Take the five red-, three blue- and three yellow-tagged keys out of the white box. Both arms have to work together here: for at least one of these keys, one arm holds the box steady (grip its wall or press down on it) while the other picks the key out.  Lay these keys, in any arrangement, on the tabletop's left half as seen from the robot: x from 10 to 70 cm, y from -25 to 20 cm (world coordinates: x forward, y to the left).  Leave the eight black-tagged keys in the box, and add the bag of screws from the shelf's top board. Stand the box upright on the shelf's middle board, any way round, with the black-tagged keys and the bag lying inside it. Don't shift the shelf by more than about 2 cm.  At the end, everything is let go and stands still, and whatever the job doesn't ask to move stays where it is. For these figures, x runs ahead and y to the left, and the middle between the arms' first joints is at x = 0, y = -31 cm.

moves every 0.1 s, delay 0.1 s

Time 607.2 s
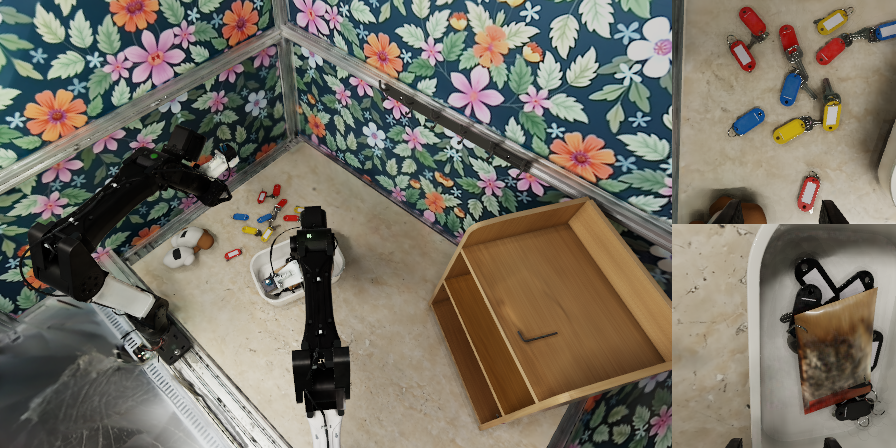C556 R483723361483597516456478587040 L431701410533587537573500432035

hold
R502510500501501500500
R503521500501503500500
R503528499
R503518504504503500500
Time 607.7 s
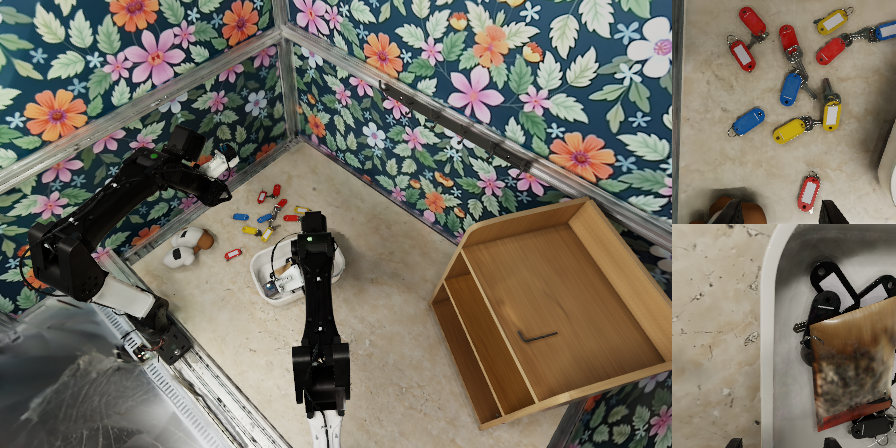C556 R484731359483598511457482588040 L431701410533587537573500432035

R502504510508502500500
R501493511509502500500
R501491508508502500500
R501491506507502500500
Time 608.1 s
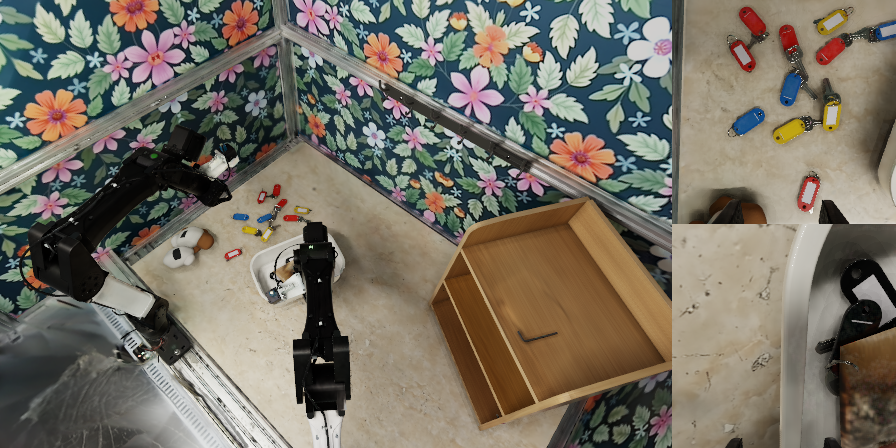C556 R484740359483598512457482589040 L431701410533587537573500432035

R501493504505502500500
R502494504505502500500
R502494503504501500500
R502496501504501500500
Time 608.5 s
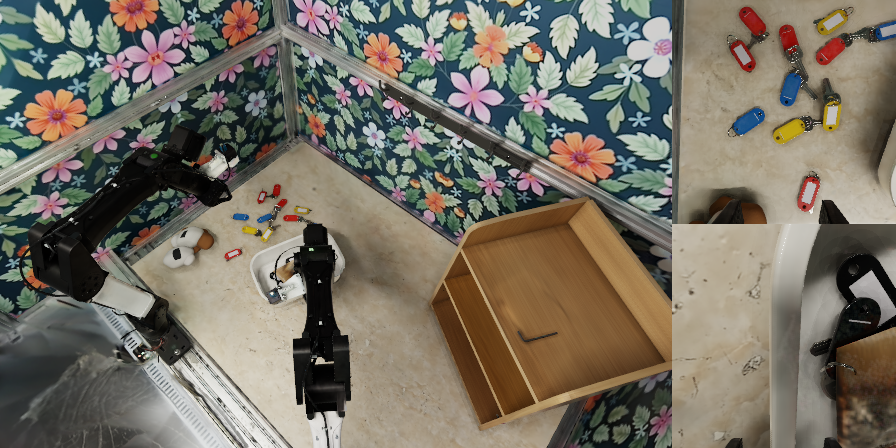C556 R484742360483598514458480588040 L431701410533587537573500432035

R501496502504501500500
R501495501503501500500
R501490503504501500500
R501489502503501500500
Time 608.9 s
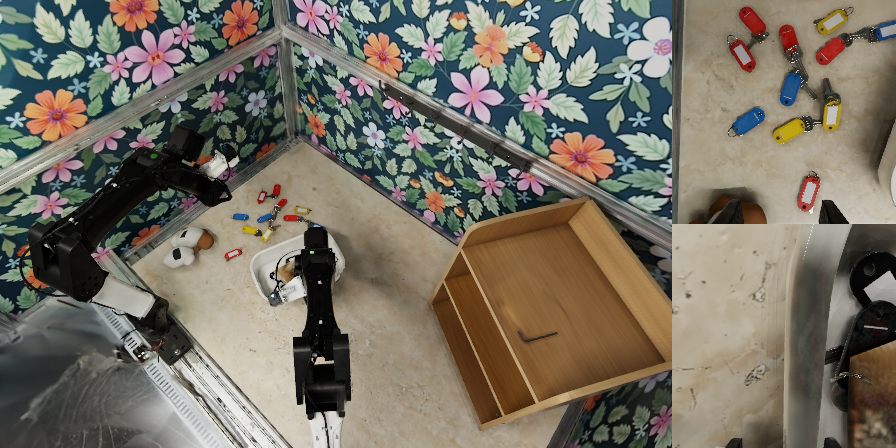C556 R484744360483598514458480588040 L431701410533587537573500432035

R501489501503501500500
R501489500
R501489500
R501489500
